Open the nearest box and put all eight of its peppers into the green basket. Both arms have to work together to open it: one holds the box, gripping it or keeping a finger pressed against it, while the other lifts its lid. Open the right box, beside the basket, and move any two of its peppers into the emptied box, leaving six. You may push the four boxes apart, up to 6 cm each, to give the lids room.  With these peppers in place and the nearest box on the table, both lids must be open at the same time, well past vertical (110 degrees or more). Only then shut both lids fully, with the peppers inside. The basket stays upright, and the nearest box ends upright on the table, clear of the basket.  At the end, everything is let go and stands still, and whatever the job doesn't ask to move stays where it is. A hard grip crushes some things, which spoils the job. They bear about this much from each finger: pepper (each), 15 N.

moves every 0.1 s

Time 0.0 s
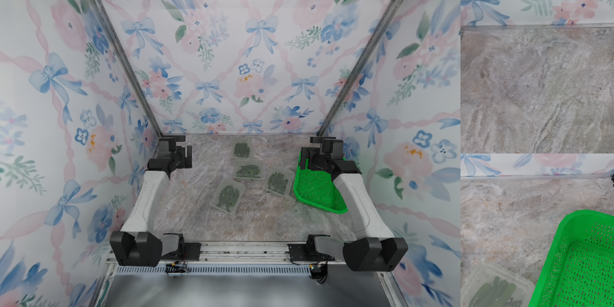C551 R592666371504566575600498496072 L435670371499568574600503498073

R491499494498499501460 L510502503499503500500
R482499487496498502460 L520503505498505500500
R470498479493496503460 L531505509497508500500
R465499471490496504461 L540509511496510501500
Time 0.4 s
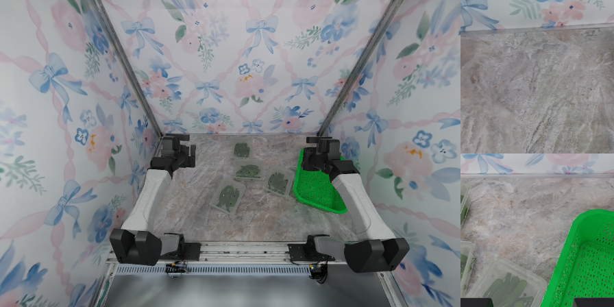C551 R585665369499567574600500501009 L441669373504567574600504492073

R465500467488497504482 L542513512495510501500
R467502465487499504500 L540514511494509501500
R468504463486499502500 L539511512495509501500
R468505463486500500500 L539510512495508501500
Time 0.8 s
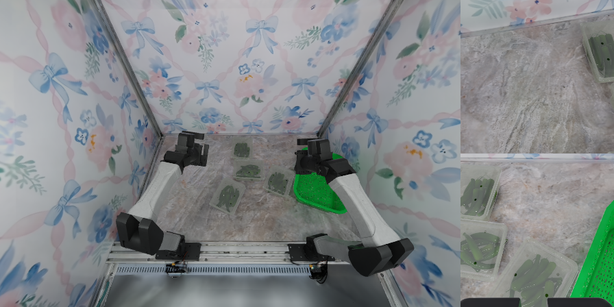C551 R572663361491572568600505508000 L455671378512570570598504479073

R469505463486500499500 L540511511495509501500
R471505465486501498500 L540513510494510501500
R473507466486501497500 L540515509493510502500
R473509467486501495500 L540515509493510502500
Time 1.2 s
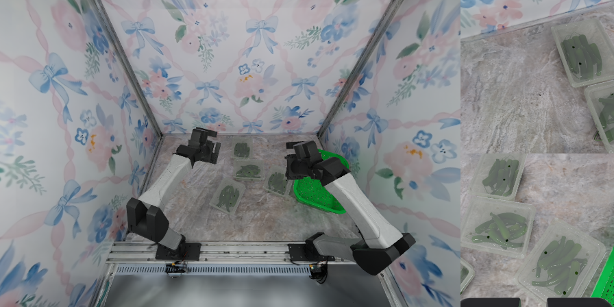C551 R559662352487578562599506513000 L469672383519571567595504468073

R472510467486501495500 L541516507492511503500
R473509468487501494500 L540517505492512503500
R474507469489502494500 L540519504491512503500
R474506469491502493500 L540520502491513504500
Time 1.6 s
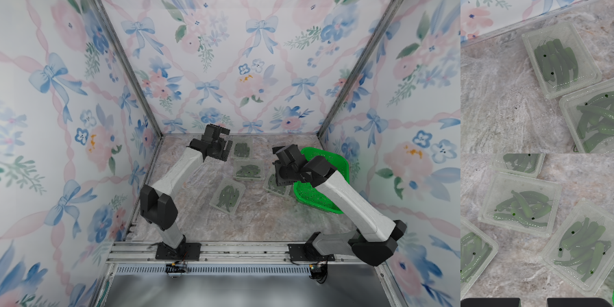C551 R546662343486583554598505518000 L482673388526573563591504458073

R474506470492502492500 L541520502491513504500
R476506472493502491500 L539520501492513505500
R487506481494503492500 L527519498492509504500
R493507485495503492500 L522519497492509504500
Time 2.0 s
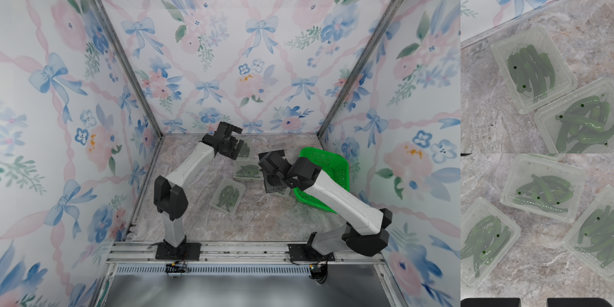C551 R536662336487585550598503521000 L494675391531575559586504449073

R496506487496503493500 L519519497492508505500
R495505488497502493500 L520518498493508505500
R494505488497501494500 L519519496493508504500
R499506493497502494500 L515520493493507504500
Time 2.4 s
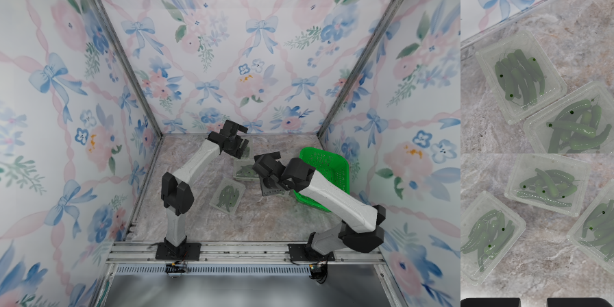C551 R532661332489587549598501521000 L501676393534576555583503444073

R504506496497503495500 L512519494493506504500
R506506498498502495500 L510517495494505504500
R505506498498502495500 L510517496494505504500
R505506499498501495500 L510518495494505504500
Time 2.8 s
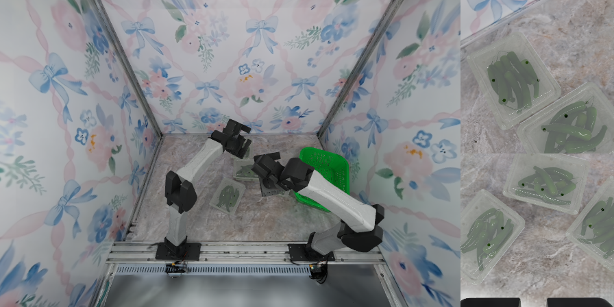C551 R533662332491587548598500519000 L504676394535577554581503442073

R504506499498501496500 L510518495493505504500
R503505499499501496500 L508519494493505504500
R502503499 L506518493494504504500
R502502499 L503518491494504504500
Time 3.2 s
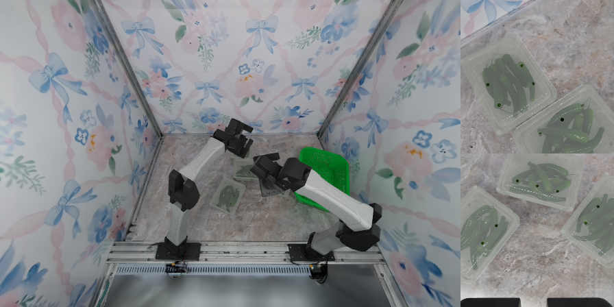C551 R533663332494588547598497518000 L506676395536577552580503440073

L502517492494503504500
L501517493494503504500
L501517493495503504500
L502517493495503504500
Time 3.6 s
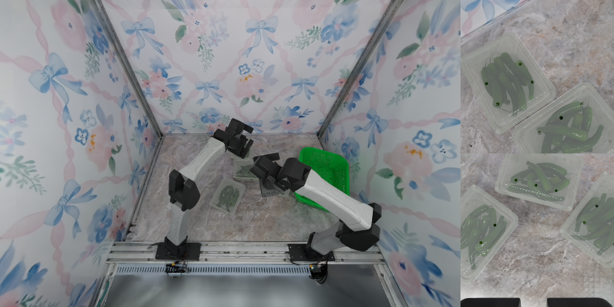C551 R534663332495588547598496518000 L506677394536578551579503439073

L501516494495502503500
L501513495496501502500
L499507497
hold
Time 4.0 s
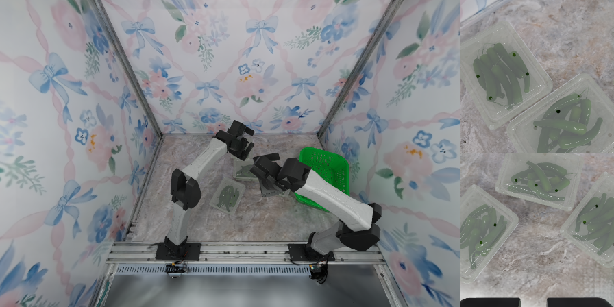C551 R534663332495588547598496518000 L507680393535581547578503438073

hold
hold
hold
hold
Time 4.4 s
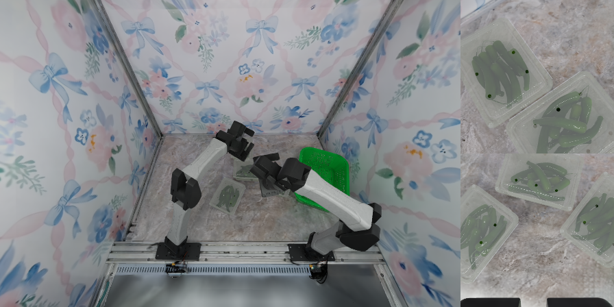C551 R534663332495588547598496518000 L506682392534582546578503438073

L500496501
L500495501
L501495502
L510502501
L519508501501501499500
L531516501
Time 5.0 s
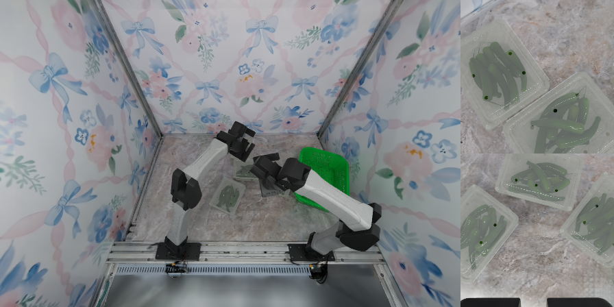C551 R534663332495588547598496518000 L509682392536581547577503436073

L538524502
L538532504500500500500
L534533507
R506505508498500499540 L523528509502497500500
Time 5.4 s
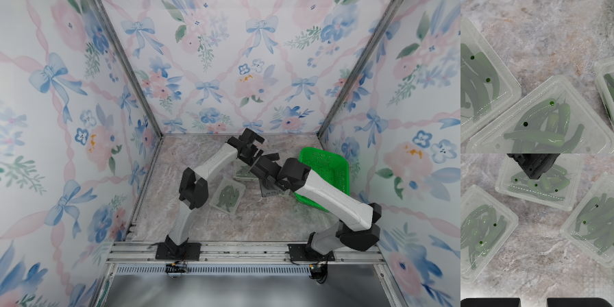C551 R534663332495588547598496518003 L520691390537582543574502433073

R511510516496501499540 L514525511503496499500
R517515524494501497540 L507526510502496499500
R521518529493502497540 L503531508501496500500
R520520530492500497528 L502527507501497500500
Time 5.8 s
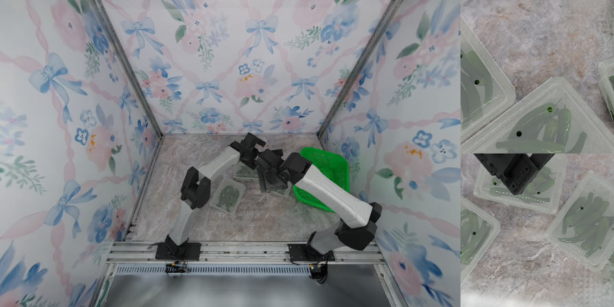C551 R541667339500590544599494513064 L521698390536582544575503434073

R518523530491498497519 L502523507501497499500
R517524531491498498500 L503520508502497499500
R517523531490498499500 L503519507502497499500
R518523531490498500500 L502514507501497499500
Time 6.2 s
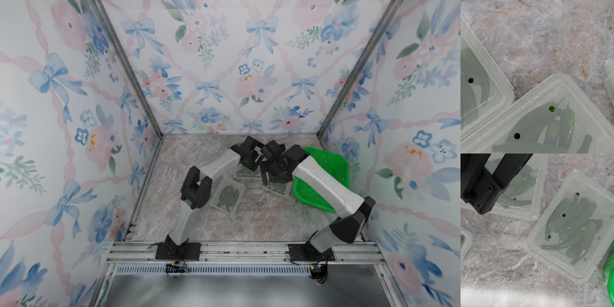C551 R549674348504593535599491510074 L522702391537581546575503434073

R518523531490498500500 L501512505
R518521532491498501500 L492513502
R517519532492498501500 L485513502
R517517534493498503500 L479513502498498502500
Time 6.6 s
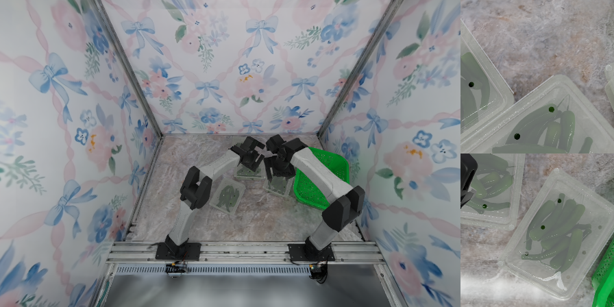C551 R557682357508597525599490508074 L523702392539579548575503434073

R517516536494498504500 L475513500498498502500
R517517536494499505500 L469513501497498503500
R518517536494499505500 L464513501496497504500
R516520533495499505500 L463513501495497505500
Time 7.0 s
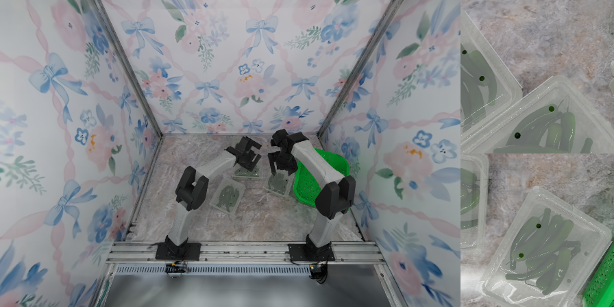C551 R564688368506598518600493506074 L518702393541577548575502434073

R515521530495499505500 L464513500495498505500
R509523521496498505500 L472513499496498505500
R503524515498497504500 L478513497496498505500
R499525509500497503500 L484502496496498504500
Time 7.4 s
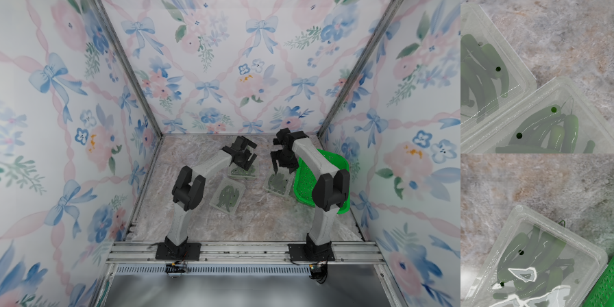C551 R568695373504599514600495505074 L514702394540578549575502434073

R498527505500498503500 L486491496495498504500
R499525504 L486477496495498504500
R498520506501499503500 L487464497496498504500
R497517508502499503500 L482463497498501502500
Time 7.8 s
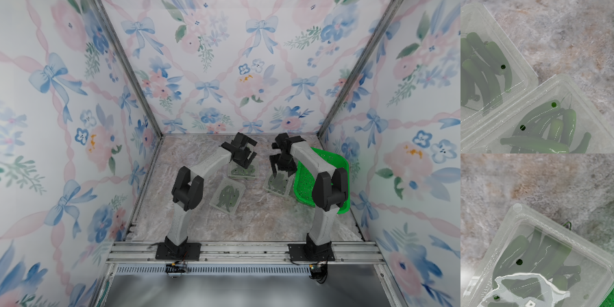C551 R568702372504599513600495506074 L512698392538580546575502434073

R497517507502499502500 L475471492498504503500
R498513505 L462488483496508504500
R499511505 L456494480496511504500
R493510504500495502500 L454499477496513503500
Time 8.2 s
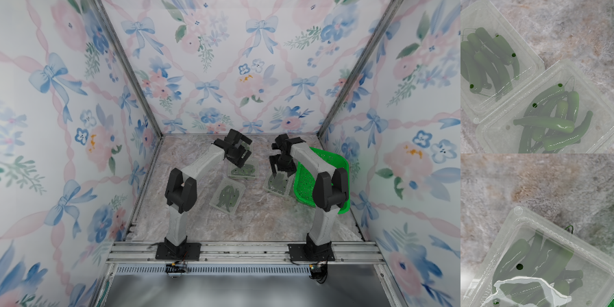C551 R568703373503599514600496507074 L503692390539582542571502429073

R486510504500490501500 L456499478497515503500
R479510503499485501500 L459499478497516502500
R473510502499482501500 L461499478498517502500
R470511501498481501500 L461499477497516499500
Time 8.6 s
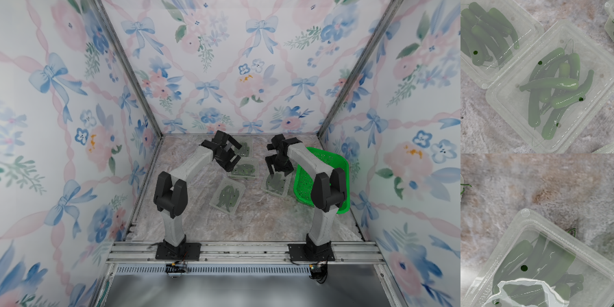C551 R563703373501599516598495519074 L490693384542584534561501421073

R472511501498481501500 L461498476497515496500
R474511500497481501500 L462497475496513491500
R474511499497481502500 L463497475496512488500
R480511499496486502500 L465496475495511485500
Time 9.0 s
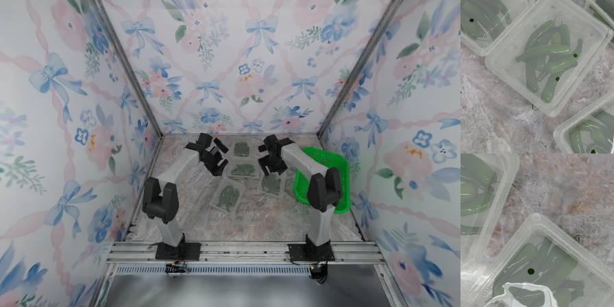C551 R555703373499598518593495535074 L476694379552582525553493415073

R487511499496491502500 L467495474495511484500
R493500500496496501500 L469495473495511484500
R495488499496498501500 L470495471495511484500
R496474499496498501500 L470495471502508485500
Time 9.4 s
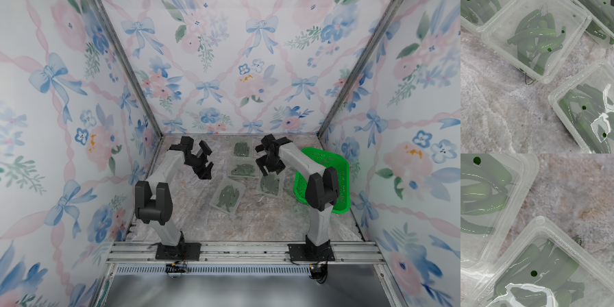C551 R553701373498599517592495539074 L465695373564575518546482413073

R497462498497498501500 L469495471508505486500
R497465494497496500500 L469494471513502487500
R497475489496493498500 L469491477517501488500
R496488484496486495500 L469491482518500489500
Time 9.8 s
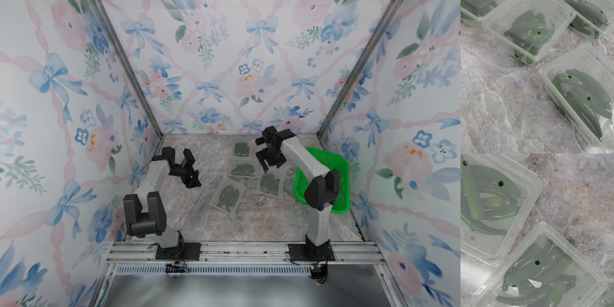C551 R551689374496598520591495542074 L453695364572564526545484412073

R496493483498480492500 L468494484518500490500
R494493485501476491500 L468495482518500490500
R494489486504474490500 L468496480518500490500
R495486486506474490500 L473495481516501491500
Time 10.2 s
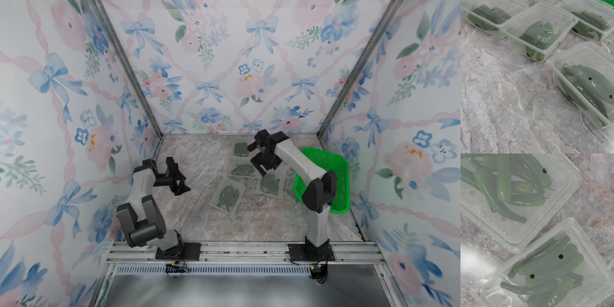C551 R546689369499598519578489562074 L440694359576552539549494413073

R496482487508474490500 L478494483515502492500
R496481489509475490500 L490495488511503494500
R495481490510475490500 L498497493506503495500
R493483492510475491500 L503498497503503497500
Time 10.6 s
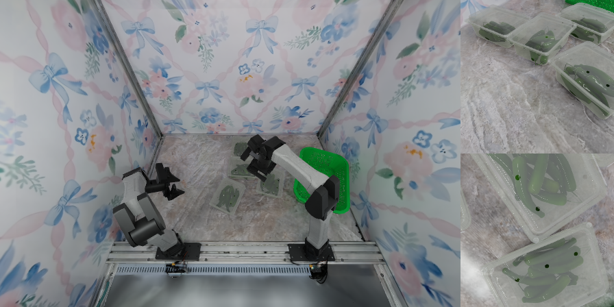C551 R542685363502597526558478579074 L435693356578545544548503412073

R492484492510474491500 L503498498501501497500
R492483493511474491500
R492483494511475491500
R495486498509482494500
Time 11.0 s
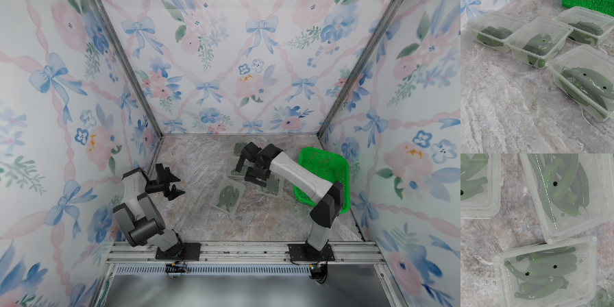C551 R538682357502594534533467588074 L436692356579543543547503412073

R496486500508484494500
R496488501507485495500
R496489499507485495500
R497490499506488496500
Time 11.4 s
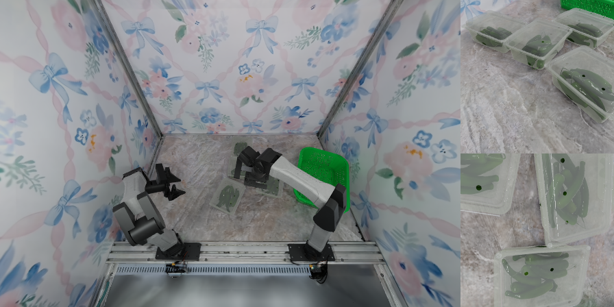C551 R537680356502592539518462590074 L436692356580543543547502412073

R497489499506489497500
R497489500506490497500
R497490499506489497500
R496489498506488496500
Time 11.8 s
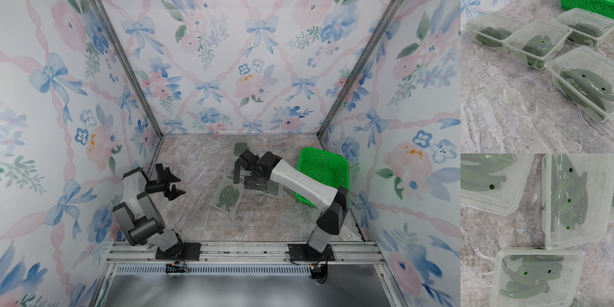C551 R535679354501591542507458590074 L436692356580543543547502412073

R497490499505490497500
R499492502504493498500
R501494503503496499500
R502495503
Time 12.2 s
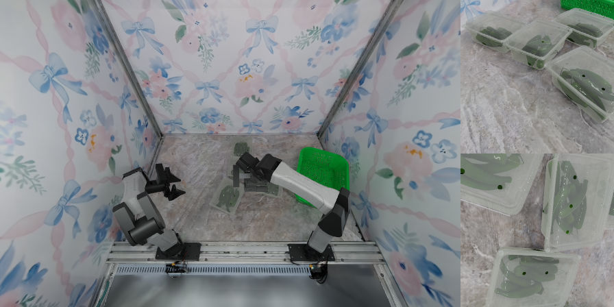C551 R534678353500590544500456590074 L436692356580543543547502412073

R501495503
R501495502
R501495502
R501496501
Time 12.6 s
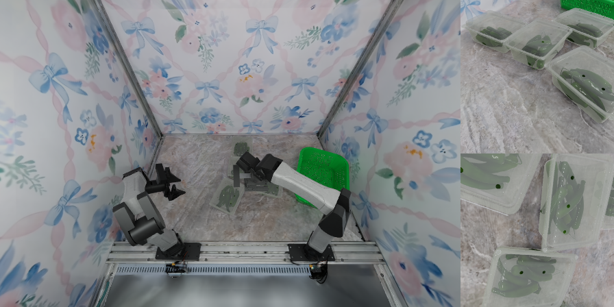C551 R534677354500589546499454589074 L436692356580543543547502412073

R501498501
hold
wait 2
R496509499
R492518497
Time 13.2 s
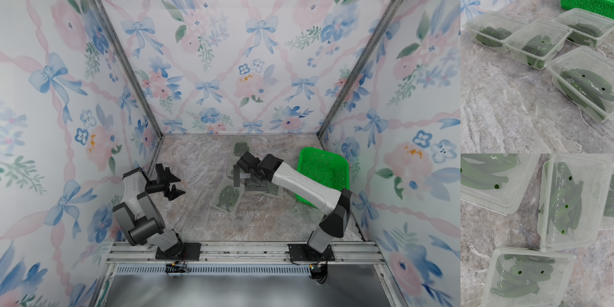C551 R534678354499589546499454589074 L436692356580543543547502412073

R487529495
R483534493
R484526496
R484525498500502502500
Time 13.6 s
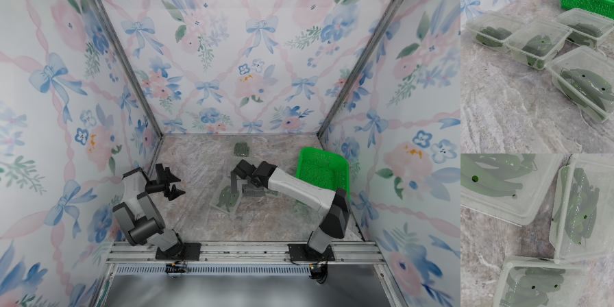C551 R531685352499589546497454589074 L436692356580543543547502412073

R486525500500503502500
R486528498
R488528497
R489525497
